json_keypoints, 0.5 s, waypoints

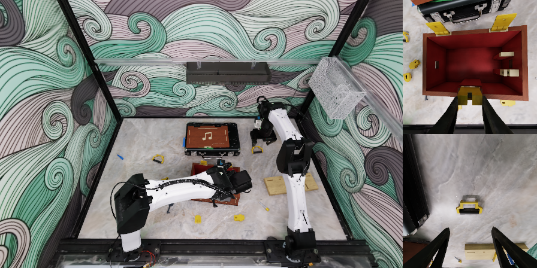R 480 -263 73, -1 0 -100, 11 -99 0, 73. L 199 -11 132, 45 5 -89, -12 -99 -11, 40. Camera -139 40 871, 65 1 -76, 0 -100 0
{"right": {"points": [481.2, -263.3, 192.5, 475.0, -216.8, 72.6, 485.0, -309.4, 72.4]}, "left": {"points": [145.6, -16.1, 238.7, 195.7, -40.1, 128.2, 202.9, 18.7, 134.8]}}

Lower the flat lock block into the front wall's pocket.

{"right": {"points": [481.2, -263.3, 192.6, 474.9, -216.5, 72.8, 485.0, -309.9, 72.5]}, "left": {"points": [142.2, -17.5, 237.6, 195.0, -22.9, 129.5, 197.5, -3.2, 131.6]}}
